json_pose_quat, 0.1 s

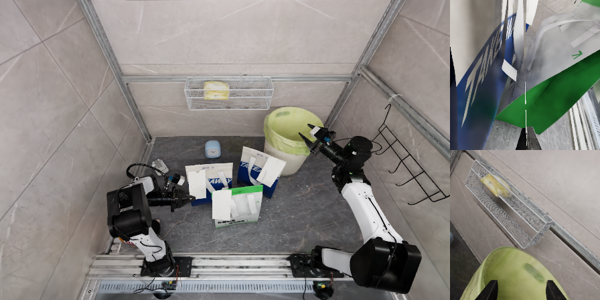R 396 -248 396, 81 58 7, 43 -67 61, 44. L 237 211 142, 12 -97 -22, -86 -22 47, 0. Camera -122 62 887, 65 1 -76, 0 -100 -1
{"right": {"position": [0.396, -0.248, 0.396], "rotation": [0.009, 0.548, 0.407, 0.731], "gripper": 0.044}, "left": {"position": [0.237, 0.211, 0.142], "rotation": [0.516, 0.697, -0.353, 0.351], "gripper": 0.000}}

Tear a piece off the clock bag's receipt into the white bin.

{"right": {"gripper": 0.041}, "left": {"position": [0.230, 0.218, 0.146], "rotation": [0.497, 0.705, -0.353, 0.363]}}
